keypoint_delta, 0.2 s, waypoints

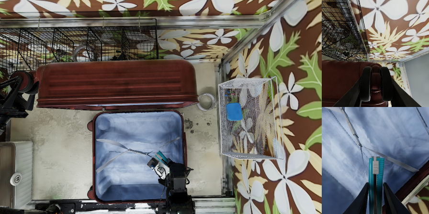R 25 794 -194, -20 91 36, 63 -16 76, 30. L -351 450 93, 64 2 76, 0 -100 2, 46. Camera 933, 0 100 7, 100 0 0

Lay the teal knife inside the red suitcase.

R485499484473488495454492495 L491497500490545507490456509
